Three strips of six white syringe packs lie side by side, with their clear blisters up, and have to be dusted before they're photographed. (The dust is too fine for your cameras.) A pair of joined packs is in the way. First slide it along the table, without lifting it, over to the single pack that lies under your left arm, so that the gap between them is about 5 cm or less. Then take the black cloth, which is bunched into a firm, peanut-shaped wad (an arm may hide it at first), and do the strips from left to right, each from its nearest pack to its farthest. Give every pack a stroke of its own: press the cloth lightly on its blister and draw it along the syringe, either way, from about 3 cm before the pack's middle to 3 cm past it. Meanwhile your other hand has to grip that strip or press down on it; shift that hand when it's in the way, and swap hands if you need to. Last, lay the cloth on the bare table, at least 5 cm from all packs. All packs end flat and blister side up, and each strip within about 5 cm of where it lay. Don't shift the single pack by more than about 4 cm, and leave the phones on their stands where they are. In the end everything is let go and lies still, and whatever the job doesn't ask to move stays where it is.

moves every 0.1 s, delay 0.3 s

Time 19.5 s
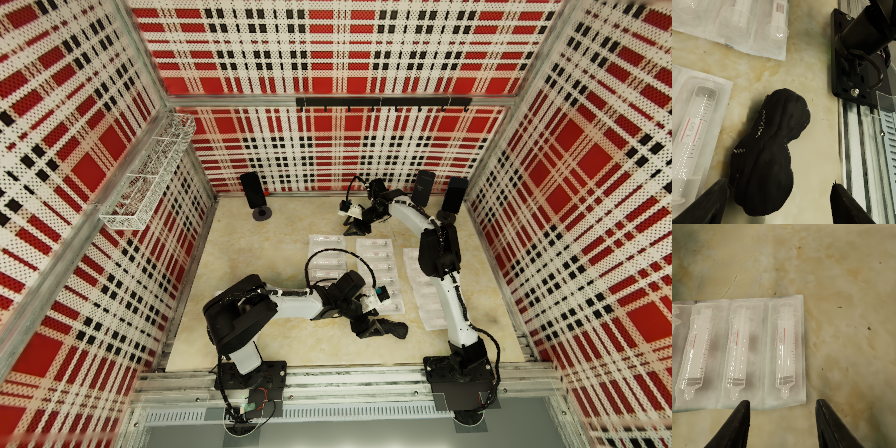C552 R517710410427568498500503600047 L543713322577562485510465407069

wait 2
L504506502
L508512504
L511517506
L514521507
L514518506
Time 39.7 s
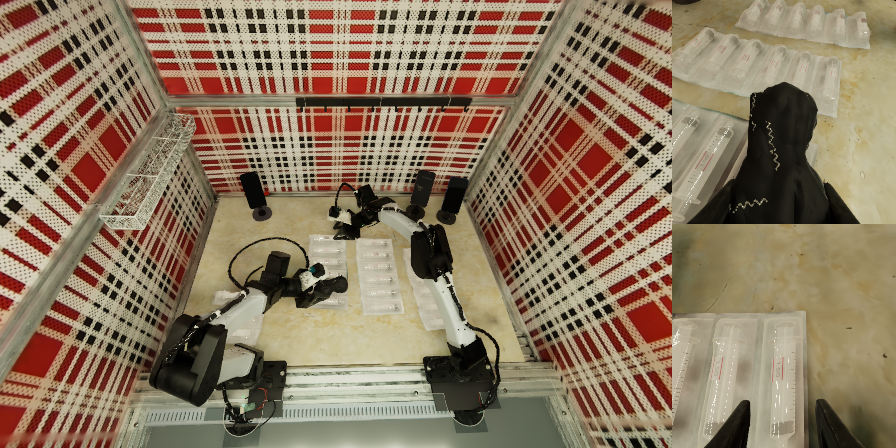C552 R507718410425567500499499600046 L498706348582553524530498405055

R500529500497501498500 L526508502502498497490
R500527500497501498500 L518506508503495498490
R501526500497501498500 L515505509505495498490
R501527499496501498500 L514509506504496498490
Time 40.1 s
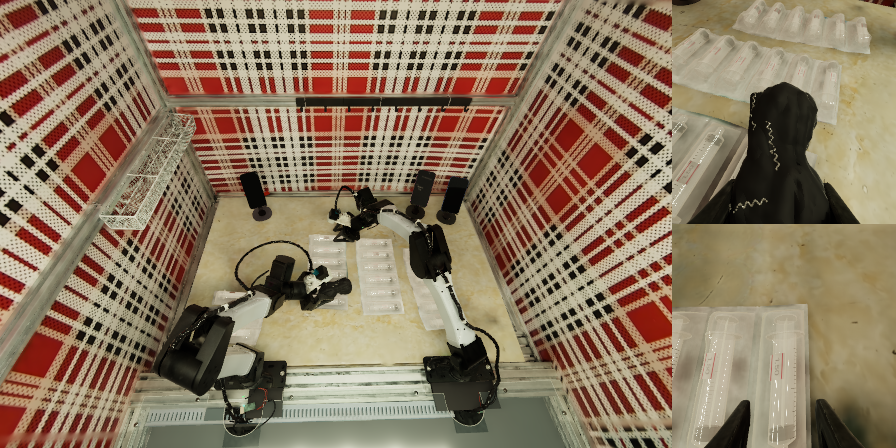C552 R507720410425567500499499600046 L507710346584550521526496404055

R501526499496501498500 L511509504503497498490
R501526499496501498500 L509506505503497498490
R501523498496501498500 L508502505504498498490
R501514499497501498500 L507502504504498498490
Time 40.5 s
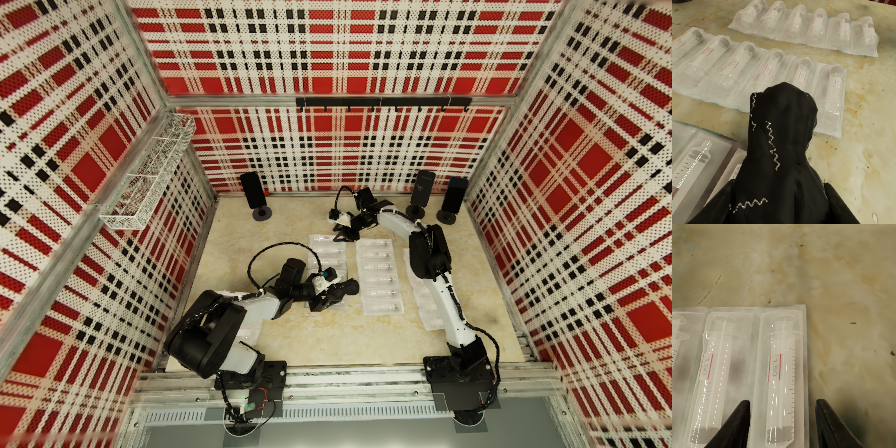C552 R507721411425566500499499600046 L512713347583550523529496404055

R500504500 L506502503504498498490
L506502502503498499490
L505503502503498499490
L503501502503499499490
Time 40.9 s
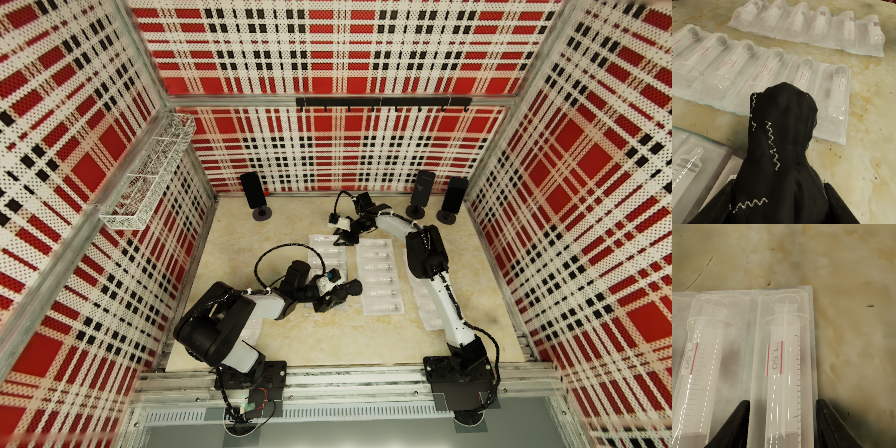C552 R507727410426568498500502600046 L514714348583549524529497404055

L500500502503499499490
L499498502503499499490
L499497501503499498490
L499498501503499498490
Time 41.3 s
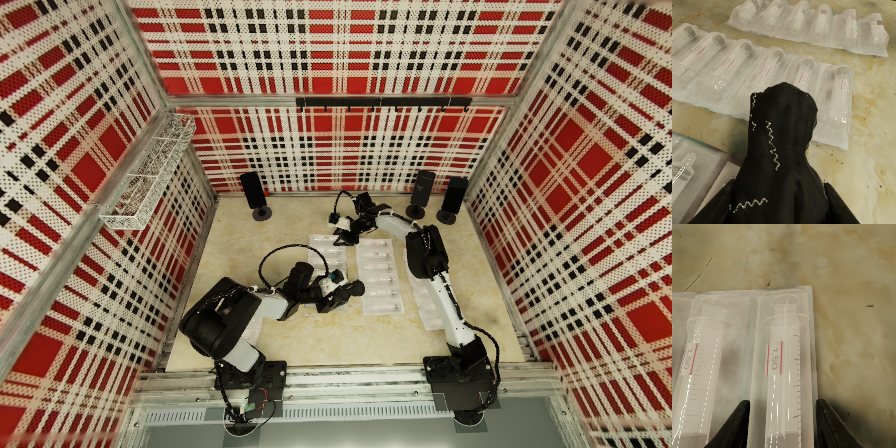C552 R507727410426568499500502600046 L516716348583550524530497405055

L499498501
hold
hold
hold
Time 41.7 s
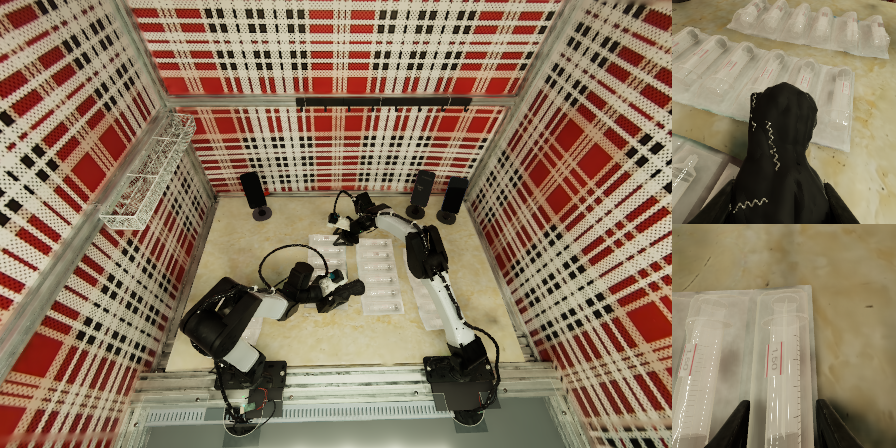C552 R507727410427568499500502600046 L516715348584548526530499405055

hold
hold
hold
R501500500500500500480 L500507500499501501490
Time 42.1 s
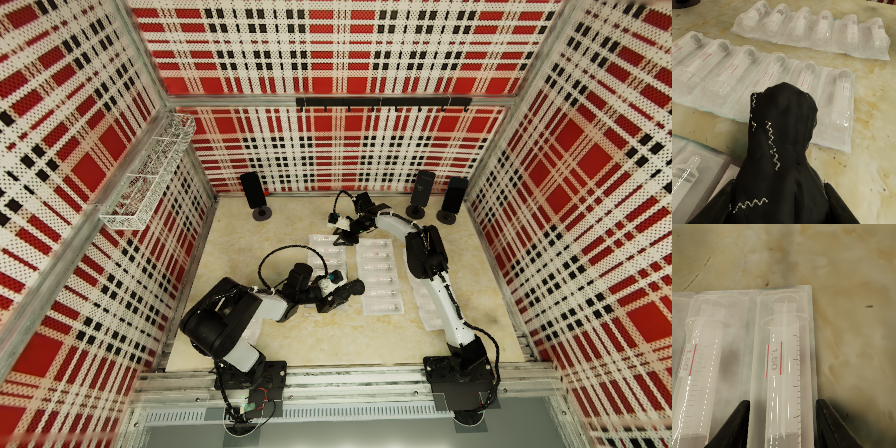C552 R507727410427568499500502600046 L516715348584547527530500405055

R501500500500500500480 L500512499
R501500500500500500486 L499513498
R501500500500500500490 L498509497
R501500500500500500490 L484505495
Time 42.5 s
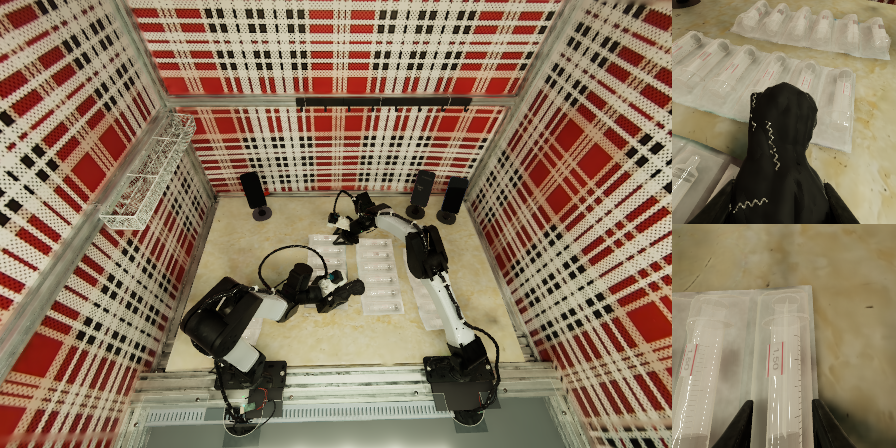C552 R507727410427568499500502600037 L516717348584548526530499405055

R501500500500500500490 L470505492
L458505490498502502490
L453506488498503503490
L459506485497505503490
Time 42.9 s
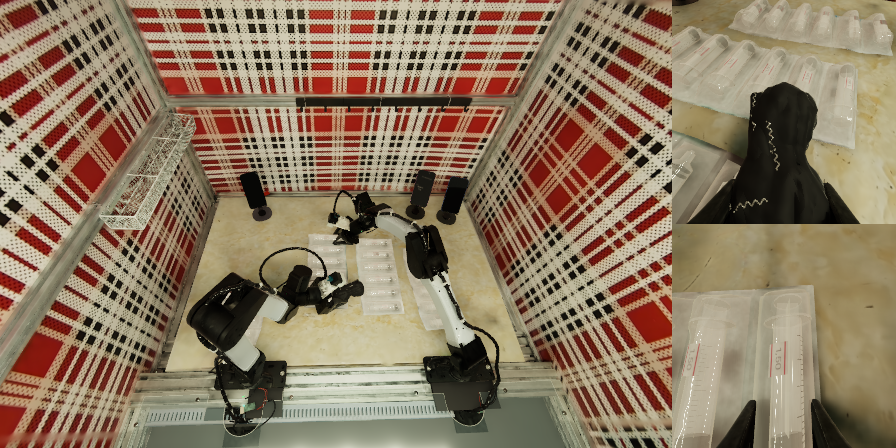C552 R507727410427568499500502600037 L513717349584546528531500405055

L461507483496507502490
L461508481496508501490
L465508481496508500490
L481496491495508501490
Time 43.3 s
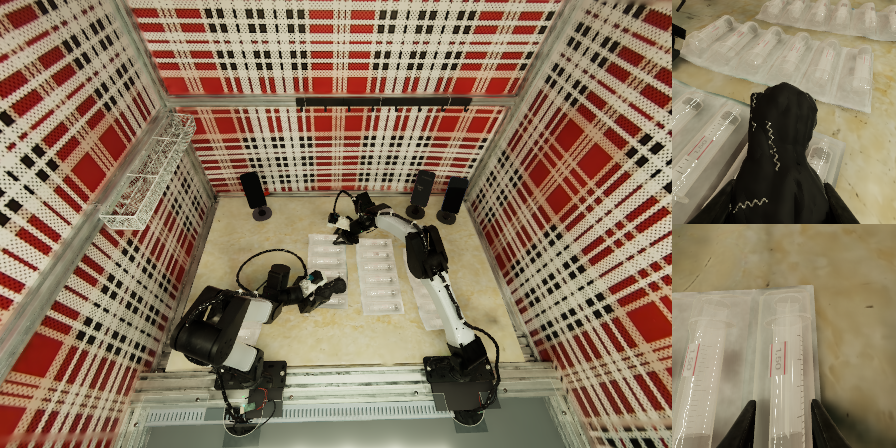C552 R507727410427568499500502600037 L498717350582547532535502407055

L497485501494508501490
L505475510495506501490
L517479515496505499490
L527488516496504499490
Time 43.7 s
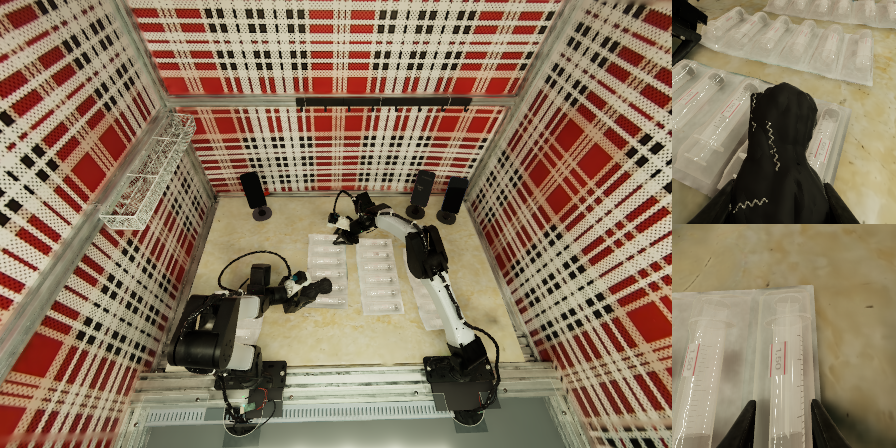C552 R507727410427568499500502600036 L489716351582548530533502406055

L535497517494503499490
L527499518495500499490
L529497518
L534497515
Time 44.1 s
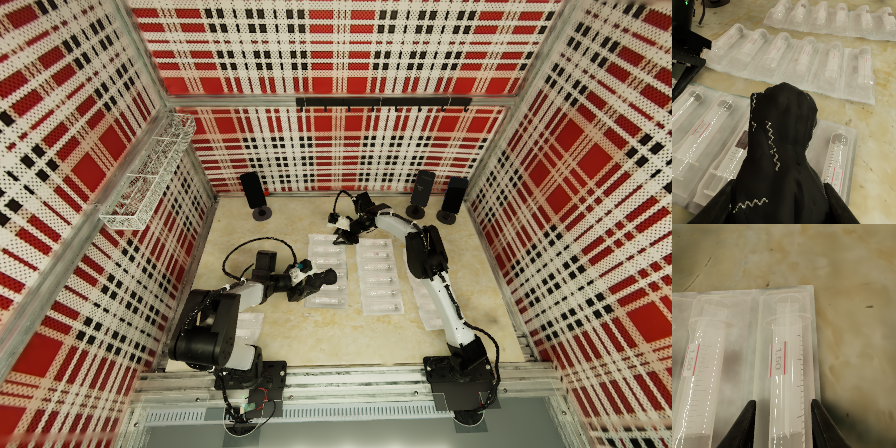C552 R507727410427568499500502600036 L496712356584549524528500404055

L543499512
L531498512
L528503512502497499490
L527510511503497499490
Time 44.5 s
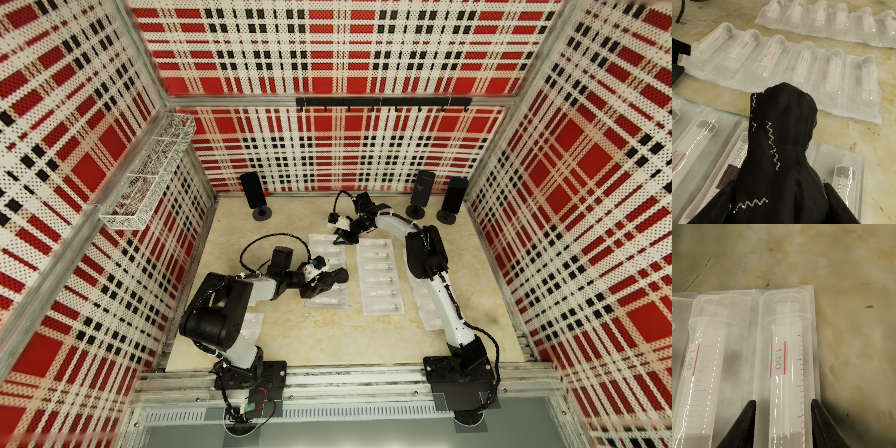C552 R507727410427568499500502600036 L506715358584550522527497404055

L521511508502497499490
L512507505
L487507501499497501490
L469506497499498502490
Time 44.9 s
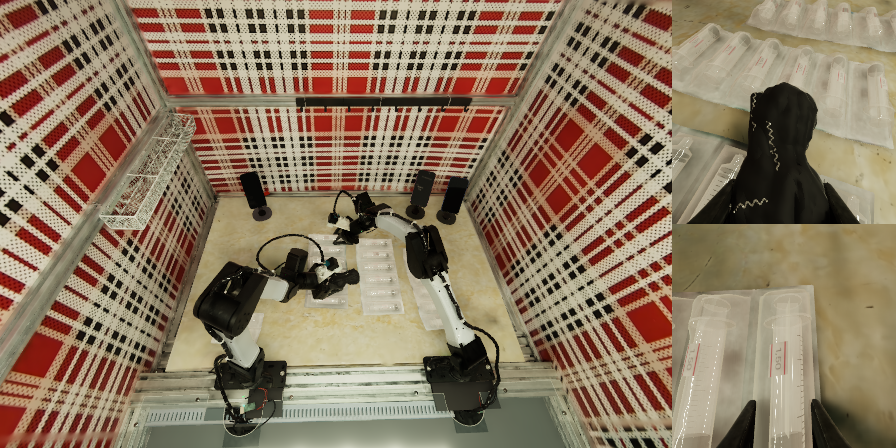C552 R507727410427568499500502600036 L515717360585548523527499404055

L457506493498499502490
L450506491497500503490
L456507487496502503490
L459508484496505502490
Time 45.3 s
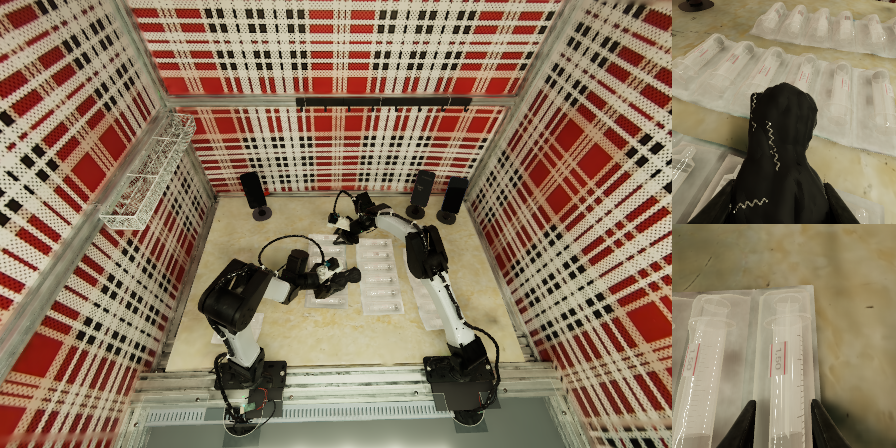C552 R507727410427568499500502600036 L509717362585546528531501405055

L459509482496506501490
L463509482495506501490
L479497491494506501490
L495486502494505502490
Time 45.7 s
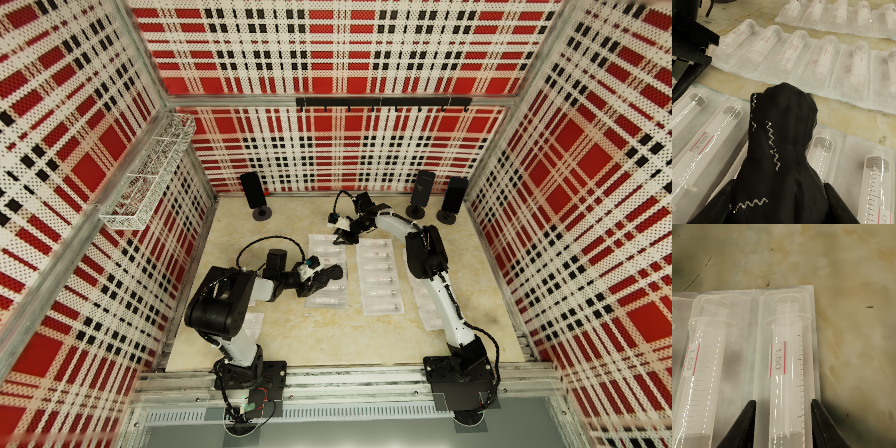C552 R507727410427568499500502600036 L495717363583546531533503406055

L504475511494504501490
L516478517496503500490
L525485519496503500490
L534494519495502500490
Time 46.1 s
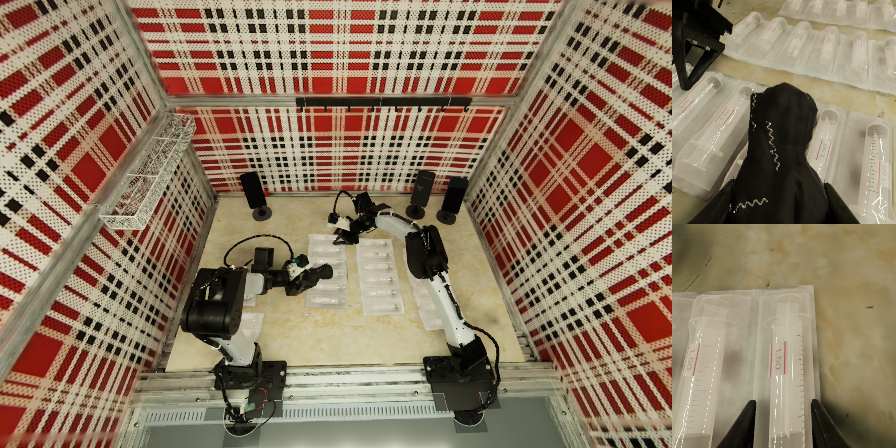C552 R507727410427568499500502600036 L489715365583547528531501405055

L526500516494501500490
L528502514496499500490
L533502511
L543503509
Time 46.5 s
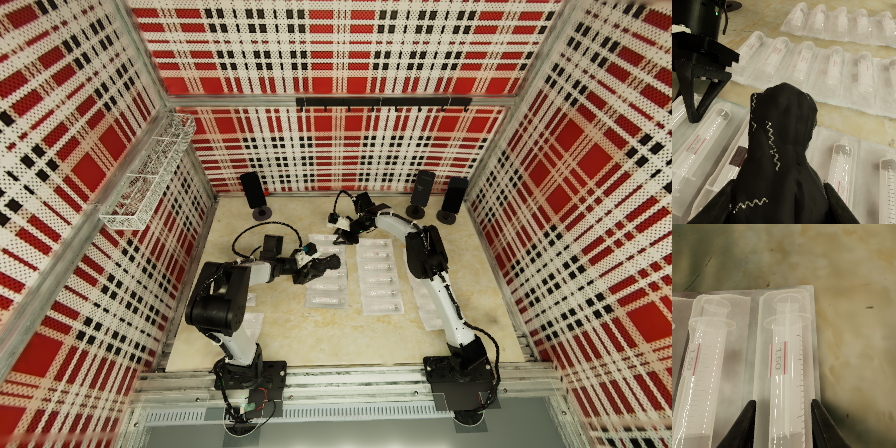C552 R507727410427568499500502600036 L498712371584548524528500404055

L532500509
L527505510501497499490
L527511509502497499490
L520513507501497499490
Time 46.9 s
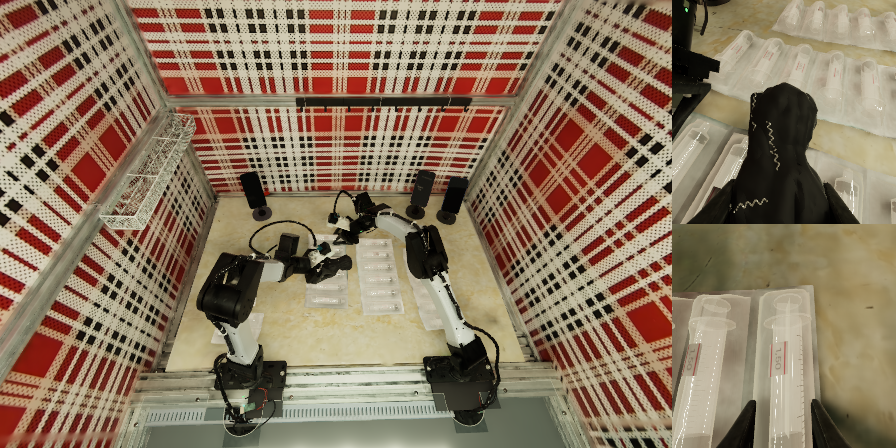C552 R507727410427568499500502600036 L510715371584550521526497403055

L513510502
L488508499
L470508496498498502490
L458507492497499502490
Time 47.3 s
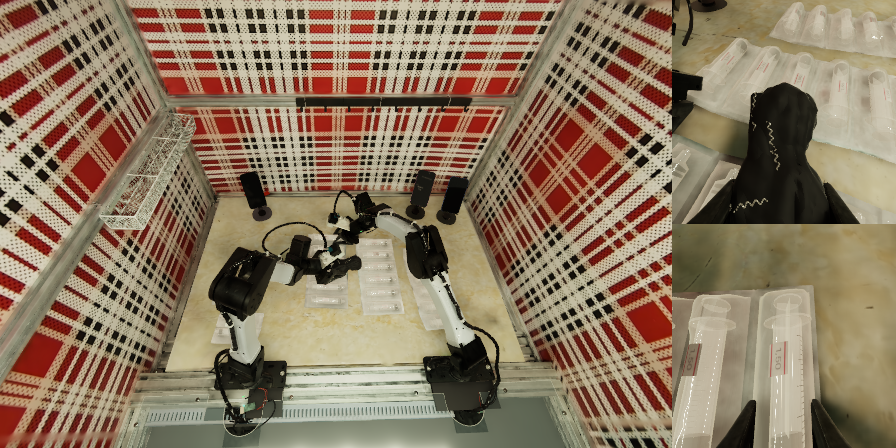C552 R507727410427568499500502600036 L516717374585547524528500404055

L449507491497500503490
L453508488496501503490
L456509485495503503490
L457510483495505502490
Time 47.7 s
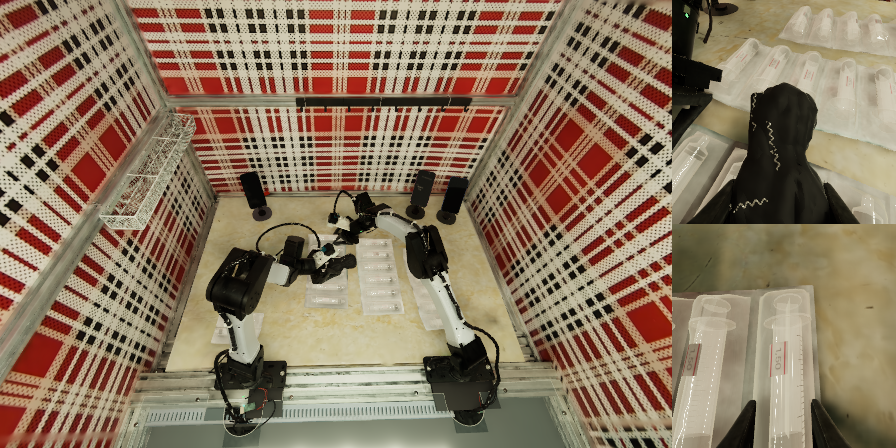C552 R507727410427568499500502600036 L506717375584545529531502405055

L461510482494505502490
L473495485494504502490
L485480487493503502490
L493471489494503502490
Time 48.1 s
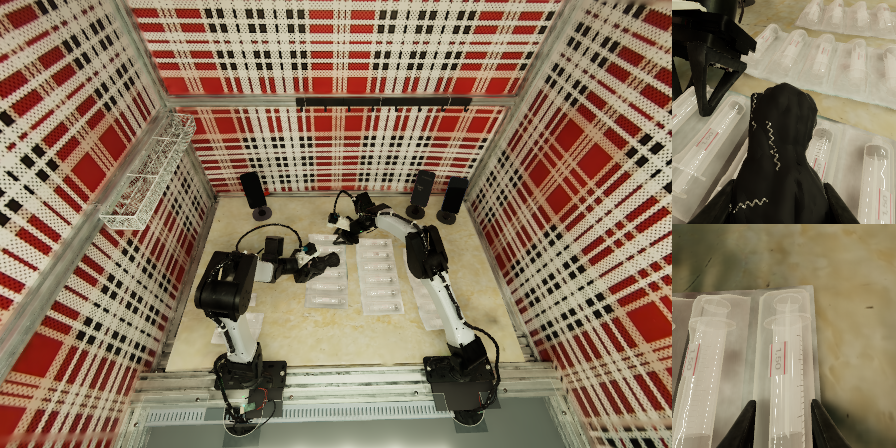C552 R507727410427568499500502600036 L492717375584545530532504405055

L496473496496503501490
L497481501497502500490
R500495499500500500514 L497491502496502500490
R500489499500500500510 L497494503496502499490
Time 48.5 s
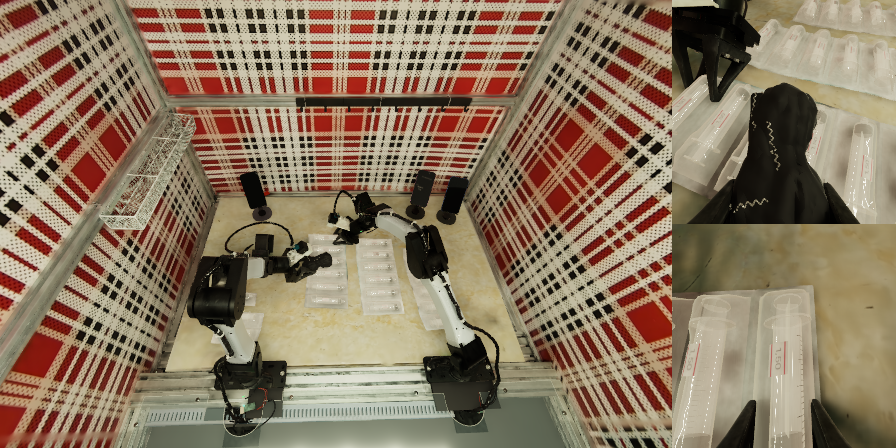C552 R507727410427568499500502600036 L488711375584547528530502405055

R500474500500500500507 L497495504496502499490
R499460503 L498496504496502499490
R498446505503500501500 L499497502496502499490
R495444509506500503500 L499497500496502499490
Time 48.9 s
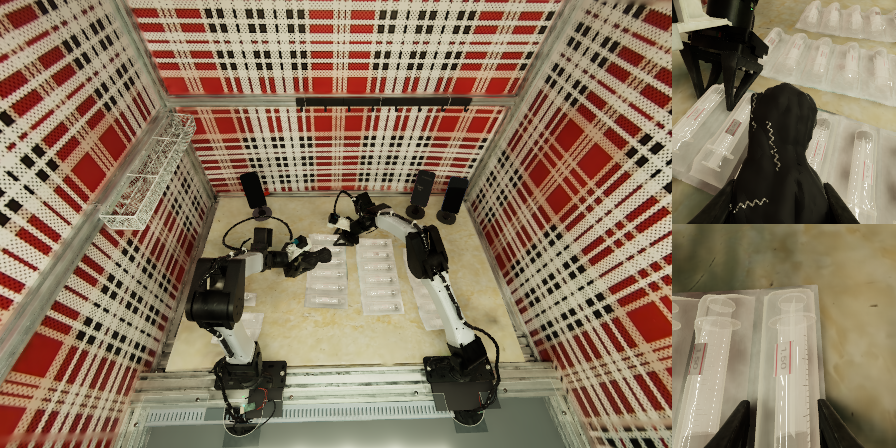C552 R508727409427569497500505600047 L488709377583548527530502405055

R503440510508499505500 L499496501497502498490
R513439508508499505500 L498496502497501498490
R518433507509499506500 L498496503497501498490
R517435498511499507500 L499495504497502498490
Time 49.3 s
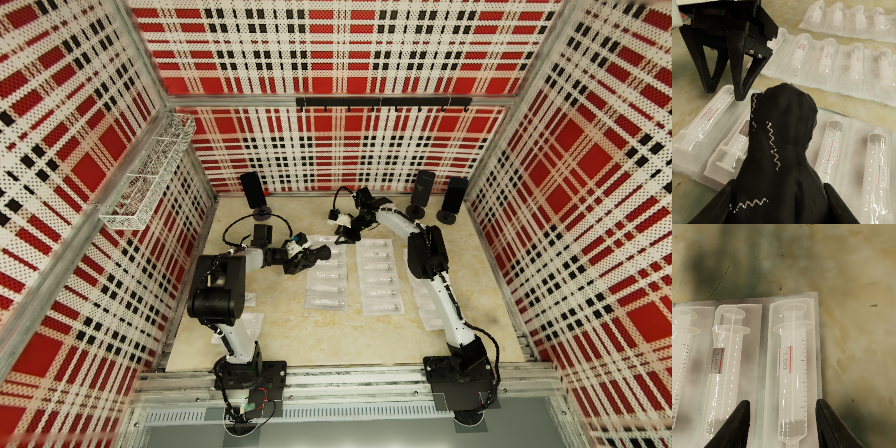C552 R509720407430571493501510599047 L487709379583549527530501405054

R513441485512498507500 L499494505497502498490
R505454475512497507500 L499495504497502498490
R495466476513497508500 L499495503497502498490
R487476477515497508500 L499496502496502498490
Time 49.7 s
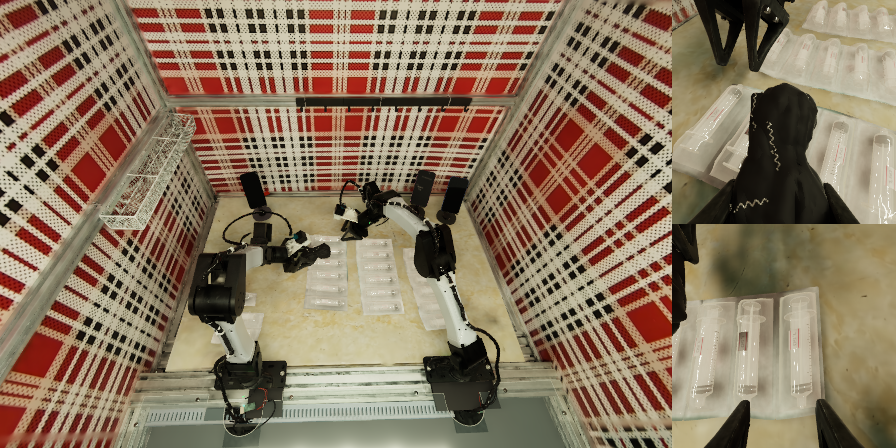C552 R518711403432573492504514599047 L487709381583549527530502405054

R483481476514497508500 L499495503496502498490
R481481476514498508500 L499495503497502498490
R481478480515499508500 L498494503497502498490
R483477483515499508500 L499495502497502498490
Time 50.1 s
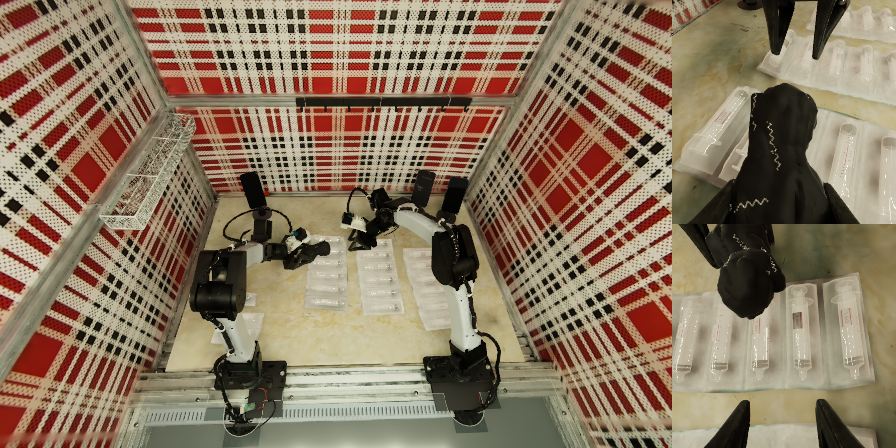C552 R521710387433573490502515599047 L487708383583549527530502405054

R483476495515500509500 L499495501497502498490
R483476500514500509500 L499496500497502498490
R484478502513500509500 L499496499496502498490
R484479500512500508500 L499496499496502498490
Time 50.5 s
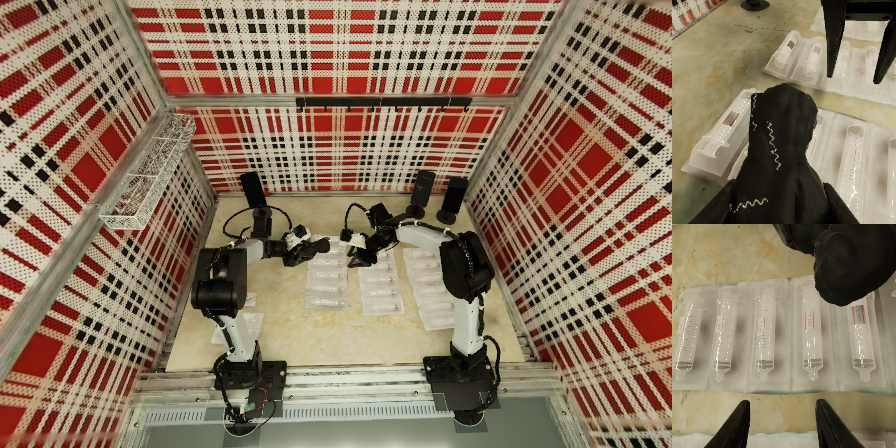C552 R520711374433574490500513599047 L486708386583549527530502405054

R484478500512499508500 L499496499497502498490
R483476504512499508500 L500496498497502498490
R484476506512499508500 L500496498497502497490
R485477507512499508500 L500496498497502497490
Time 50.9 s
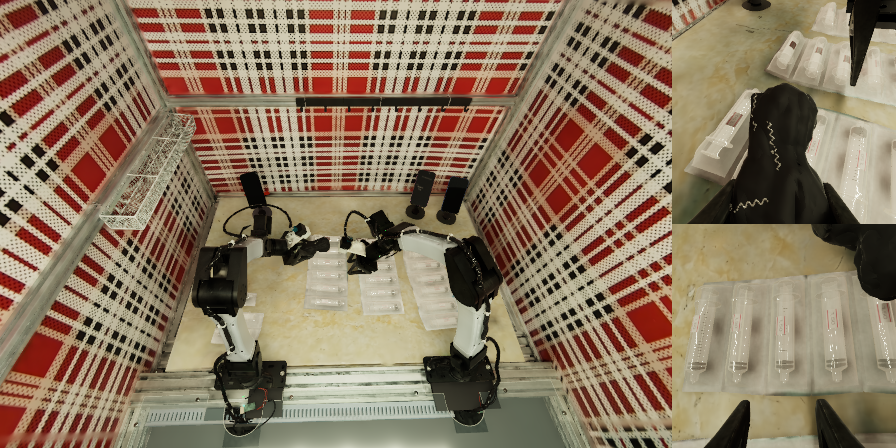C552 R520712369433574492501512599047 L486707387583549527530502405054

R485478507511499508500 L499496499497502497490
R485478507511499508500 L500495499497502497490
R484477507511499509500 L500494499497502497490
R485477509511499509500 L500494497497502497490
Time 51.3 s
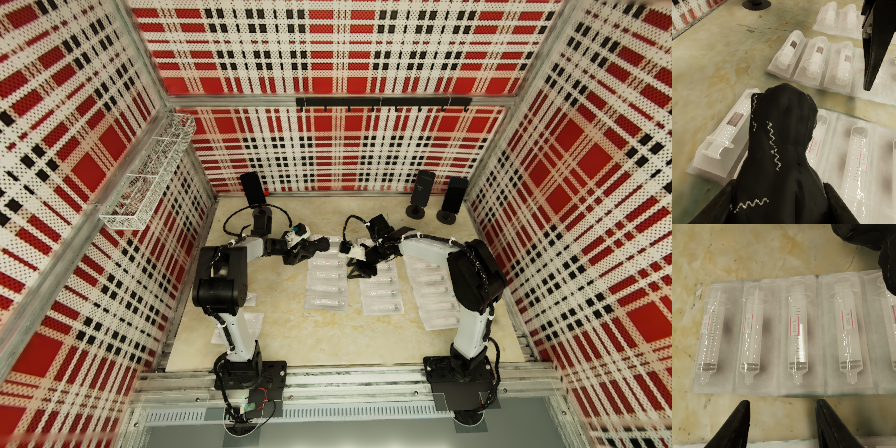C552 R519712366434574492501511599047 L486708387583549527530501405054

R485476512511499509500 L500495496497502497490
R485475515511499509500 L500496496497502497490
R485475515511499508500 L500496496497502497490
R485476514511499508500 L501496496497502497490
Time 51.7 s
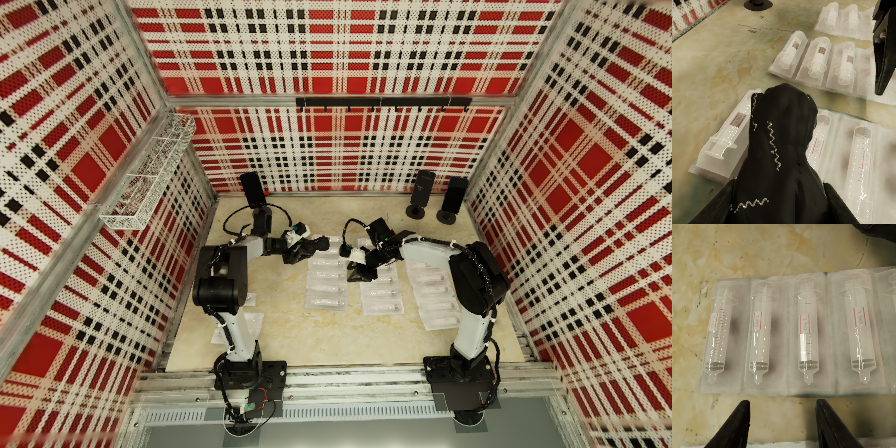C552 R519713364434574493501511599047 L486708388583549527530502405054

R486477513510499508500 L502496496498502498490
R489482512508499506500 L502498496
R492488510505499504500 L502499497
R494492506503500503500 L501499499
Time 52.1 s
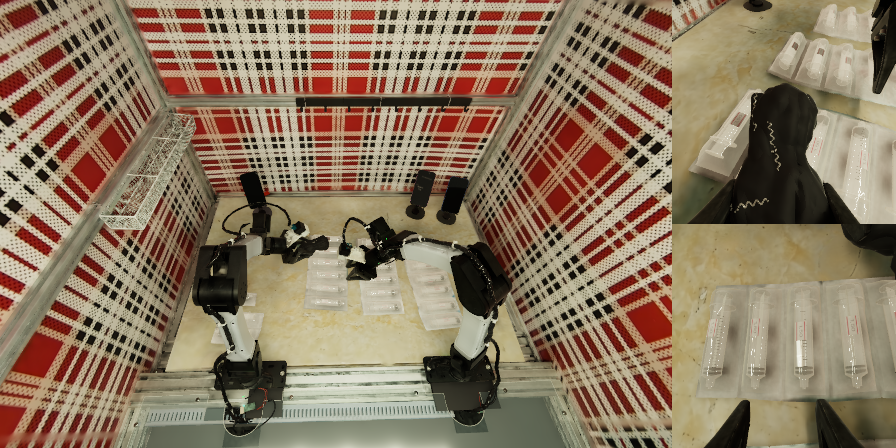C552 R518710365431572496500506600047 L486707387584549526530499404054

R496495504
hold
hold
hold
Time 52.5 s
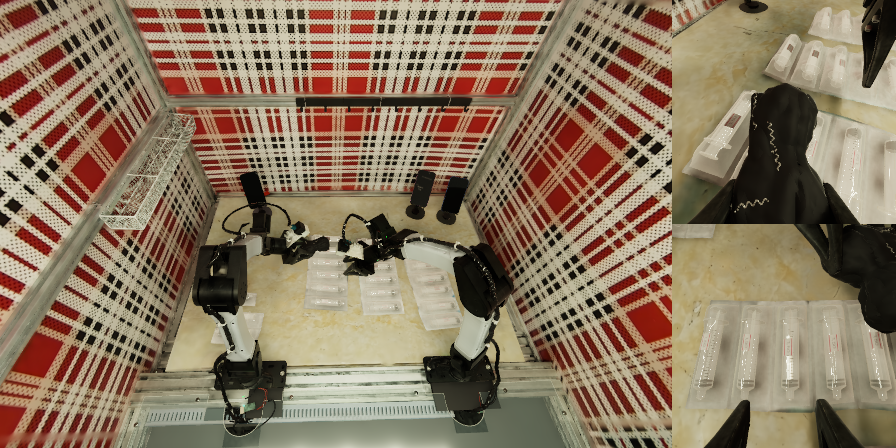C552 R516707368428570500500501600047 L486707386584548524529498404054

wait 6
R500504484 L508501500
R499506469498499499500 L516502499
R500507469 L514502500
R499508470 L518504498
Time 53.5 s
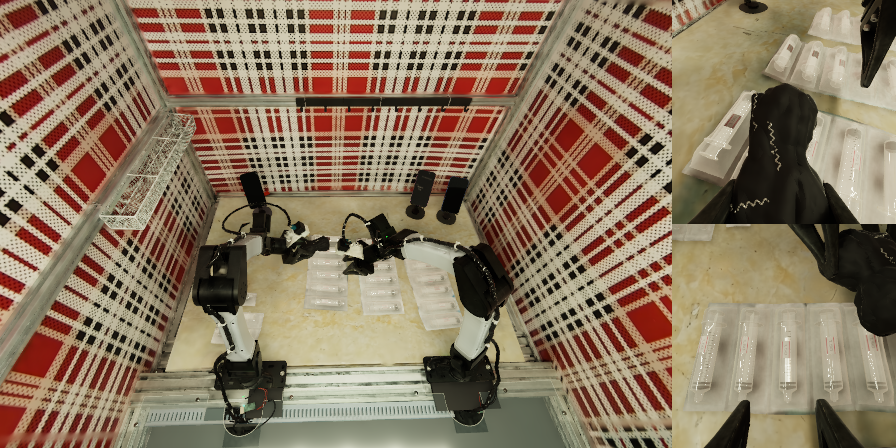C552 R515707368428569500501501600047 L486706387584548524529498404054

R498511473 L518507497
R497517470501503498500 L522509496498497501490
R493518470502504498500 L524509497499497501490
R491518480503505498500 L523507499500496501490
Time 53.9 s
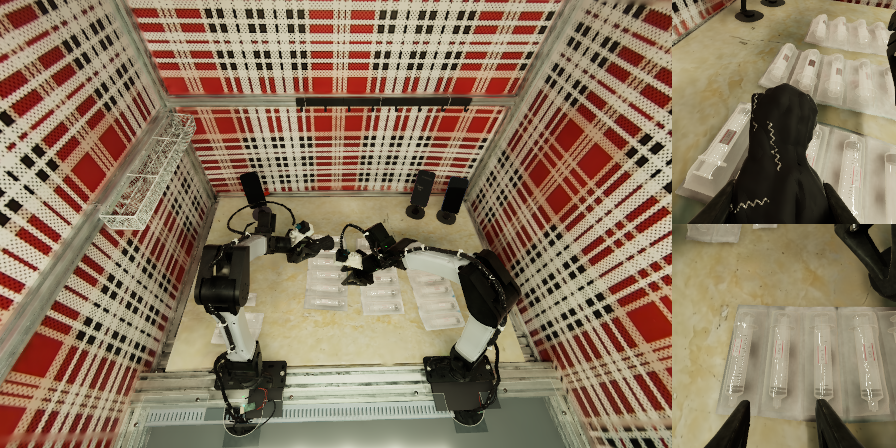C552 R514708356428569495497504600047 L492706387586546523526499404054

R490519486503506499500 L521506501500496502490
R490521496503506499500 L521507502500495502490
R490524502503506499500 L522507502500495502490
R493528507503505498500 L522510501500495502490
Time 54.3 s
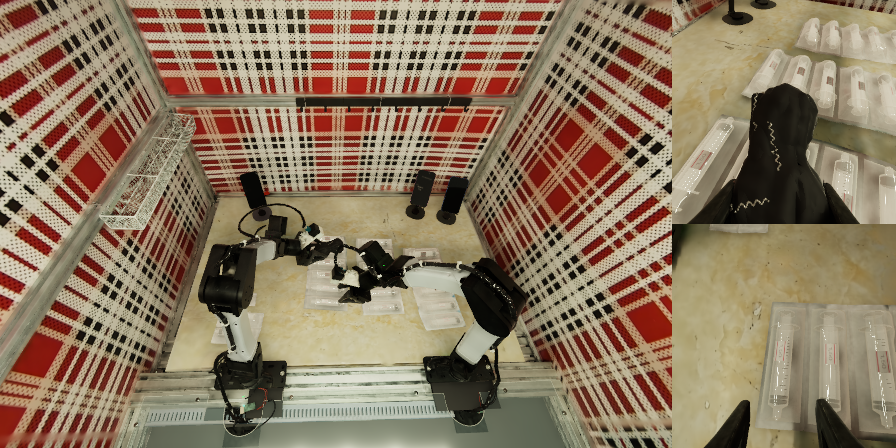C552 R511713344429570494496505600047 L500707385586546521525498403054

R497534507502505497500 L521511501500495502490
R502530506501504497500 L513512503499495502490
R503525505502503497500 L510514503499494502490
R503521505502503498500 L509514504499494502490
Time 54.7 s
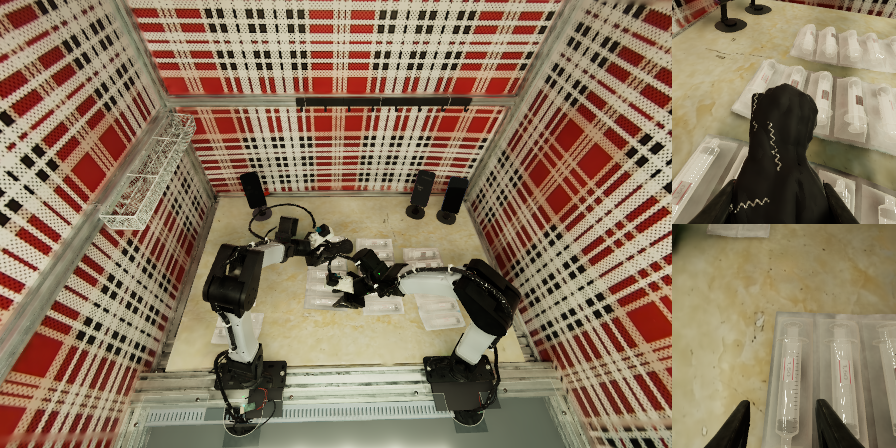C552 R507717343428569496498503600047 L509706384587545521524499403054

R504522505502503497500 L511514503500495502490
R506522503501503496500 L508513502500496502490
R506521502501503496500 L504513503500496502490
R506519502501502496500 L502513503501495502490
